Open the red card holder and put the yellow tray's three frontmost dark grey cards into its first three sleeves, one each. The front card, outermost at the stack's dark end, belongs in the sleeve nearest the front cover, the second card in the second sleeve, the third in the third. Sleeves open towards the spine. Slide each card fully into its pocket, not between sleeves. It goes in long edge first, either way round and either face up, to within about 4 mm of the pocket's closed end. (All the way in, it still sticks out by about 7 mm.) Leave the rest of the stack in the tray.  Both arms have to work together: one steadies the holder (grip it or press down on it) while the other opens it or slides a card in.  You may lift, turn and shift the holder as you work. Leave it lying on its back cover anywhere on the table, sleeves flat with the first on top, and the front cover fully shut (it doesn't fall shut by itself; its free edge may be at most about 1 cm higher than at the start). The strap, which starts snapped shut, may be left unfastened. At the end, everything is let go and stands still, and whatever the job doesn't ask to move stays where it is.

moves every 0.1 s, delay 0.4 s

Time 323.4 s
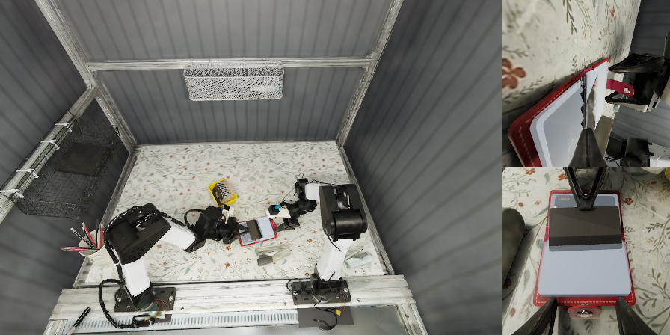C551 R521720349429568482475501597054 L495717342586546521543411515001

R490503499499500506500 L502503501
R491502499499500506500 L501505501
R491504499499500505500 L500506500
R490507498499500505500 L499505500
R490510498499500504500 L499505499
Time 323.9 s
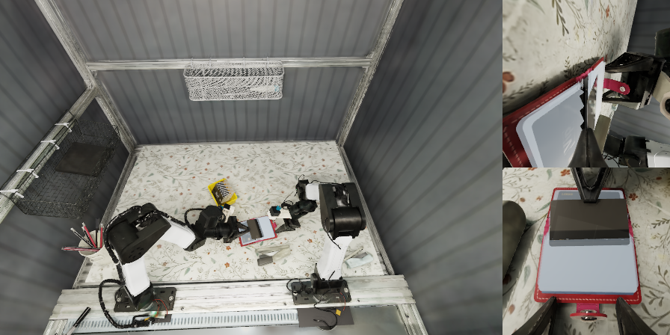C551 R521721349428567481475500597054 L495716342587544520542410513001

R491510498500500504500 L499505499
R491510497 L499505499
R492510497 L499504499
R492510497 L498504499
R492510497 L498504499
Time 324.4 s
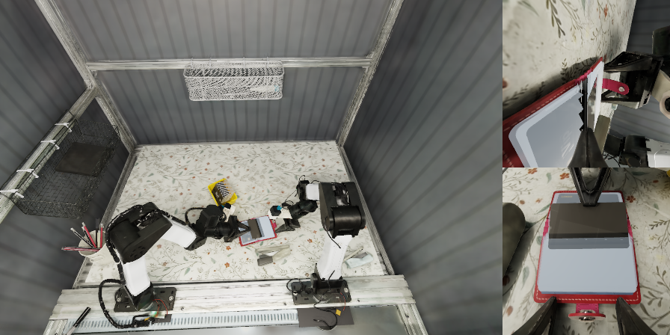C551 R521721349426565482476500597054 L496717343588544520542410512001

R492510497 L498504499
R492510497 L498504499
R492510497 L498503499
R492510497 L498503499
R492510497 L498503499
R492510497 L498503499
R492510497 L498503499
R492510496 L499503499
R492510497 L499503498
R492510497 L499503498
R492510497 L499503499
R492510497 L498503499
R492510497 L499502499
R492510497 L499502499
R492510497 L499502498
R492510497 L499502499
R492510497 L499502499
R492510497 L499502499
R492510497 L499502499
R492510497 L499502499
R492510497
R492510497 L501501501499501501500
R492510497 L504501502499501502500
R492510496 L507501504
R492510497 L510500505500500502500
R493510497 L511499507
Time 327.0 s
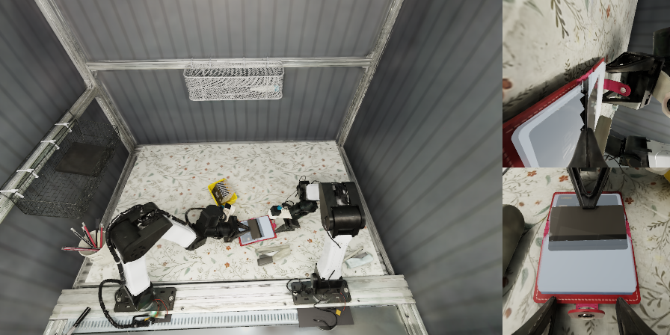C551 R521721349426564482476500597054 L495717343587545519544411514001

R493510496 L513497508
R493510496 L516496509503500501500
R493510496 L518495510503500501500
R493510496 L519494511503499502500
R493510496 L520493511503499502500
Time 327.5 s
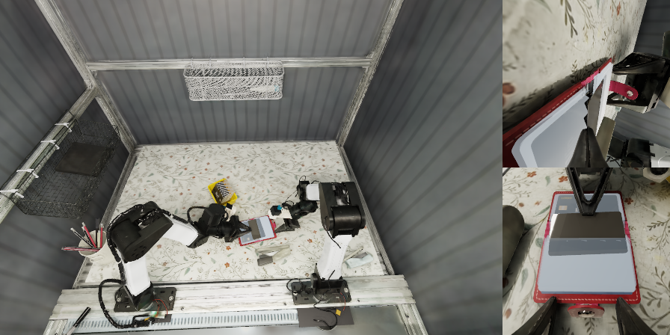C551 R521721349425564482477500597054 L497719343585549517547413516002

R493510496 L515492511504499501500
R493510496 L515490511504499500500
R493510496 L517488511505499499500
R493510496 L519487512506499499500
R493510496 L521485512507499497500
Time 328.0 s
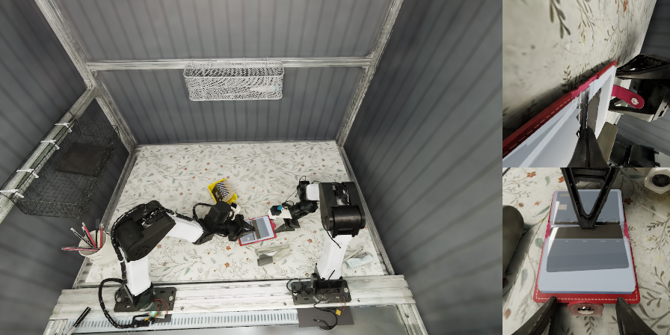C551 R521721349425564482477500597054 L500720344582555515552417519002

R493510496 L523483513507499496500
R493510496 L524481513508500494500
R493510496 L524481513508500494500
R493510496 L523481512509500493500
R493510496 L522481512509500493500
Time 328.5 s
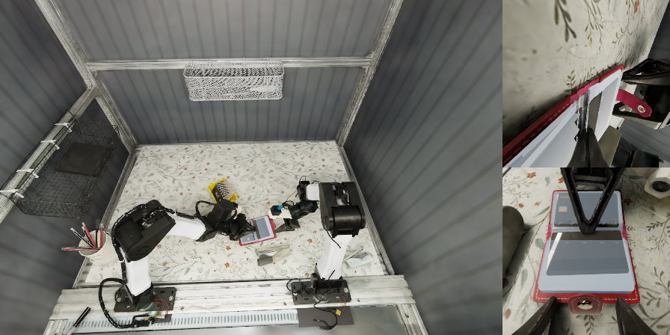C551 R521721349425564482477500597054 L501721344580559514556420521002

R493510496 L522481512509500492500
R493510496 L521481512509500492500
R493510496 L521481511509500492500
R493510496 L521481511509500492500
R493510496 L520481511509500492500
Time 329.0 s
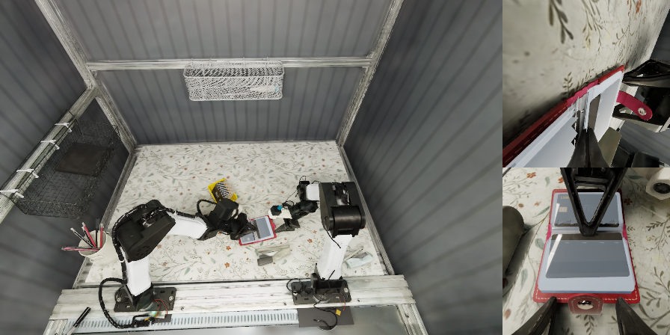C551 R521721349425564482477500597054 L502721345579560513557421522002

R493510496 L522479513509501492500
R493510496 L524477514509501492500
R493510496 L525476514509502492500
R493510496 L526475515510502492500
R493510496 L525475515510502491500
R493510496 L525475515511502490500
R493510496 L524475514511501490500
R493510496 L524475514511501490500
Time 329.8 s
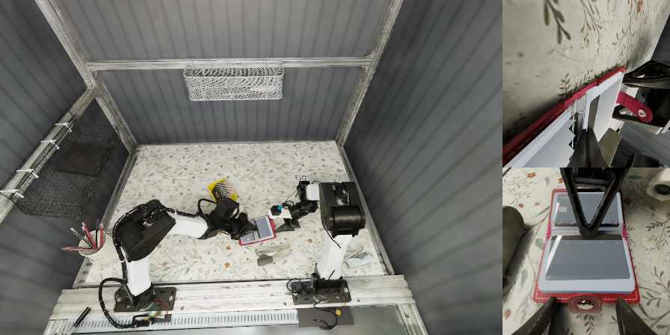C551 R521721349425564482477500597054 L502721345578562512558422523002

R493510496 L524475514511501490500
R493510496 L524475514511501490500
R493510496 L524475514511501490500
R493510496 L524475514511501490500
R493510496 L525473515511502490500
R493510496 L526472516511502490500
R493510496 L526471516511502490500
R493510496 L527470517511502489500
R493510496 L527470517511502489500
R493510496 L526470517512502488500
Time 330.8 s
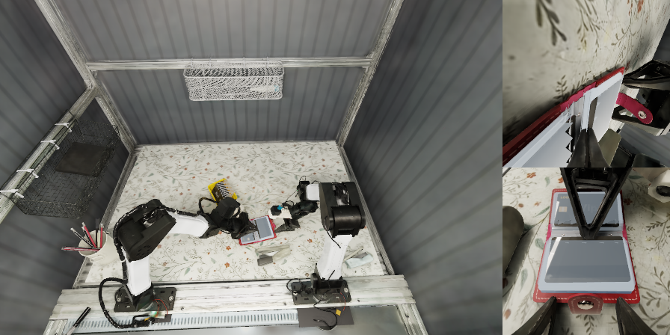C551 R521721349425564482477500597054 L503721345577562511559423523002

R493510496 L526470517512502488500
R493510496 L526470517512502488500
R493510496 L526470517513502488500
R493510496 L526470517513502488500
R493510496 L526470517513502488500
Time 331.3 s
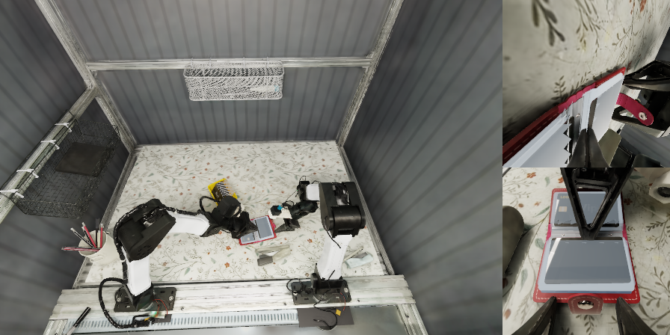C551 R521721349425564482477500597054 L503721345577563510560424524002

R493510496 L526470516512502488500
R494508497 L519478512511502489514
R496507497 L512487508510502490511
R497505498 L507491504511502489507
R498503500 L500498499511502490500
R499502500 L499498500510501491500
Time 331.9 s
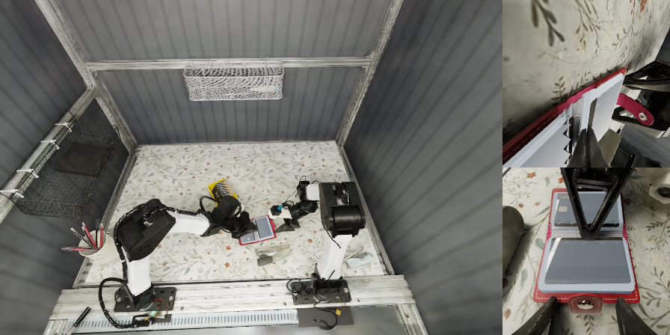C551 R521721349425564482477500597054 L503721345577563510560424524006

R499501500 L498497501508501494500
L497497501506501496500
R498501500 L494497500505501497500
R498501499 L492496498504502498500
R498501500 L489494497504502498500
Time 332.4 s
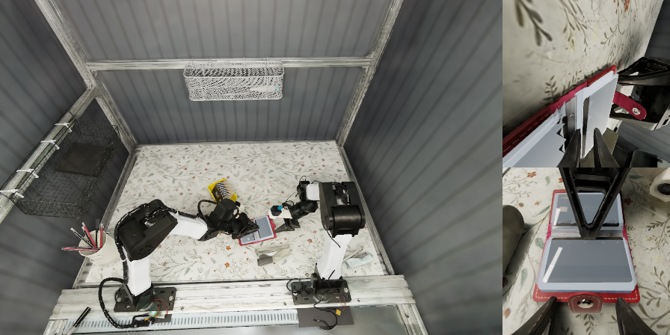C551 R521721349425564482477500597054 L503720345582556514553417518013

R498501500 L477489492505500503487
R498501499 L466485487506497508487
R498501499 L474483491507497507500
R497501499 L473482493507499504500
R497501499 L472482494507501500500
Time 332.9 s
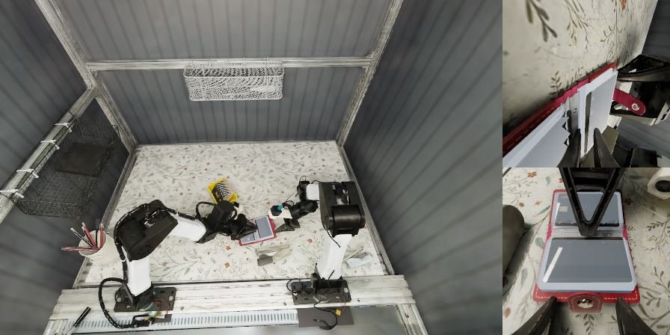C551 R521721349425564482476500597054 L500721343582556515553417518003

R498501500 L466478491508502499500
R498501500 L476479496508502497500
R498501500 L482483497508503496500
R498501499 L487486498508504494500
R498501500 L487485498509504493500
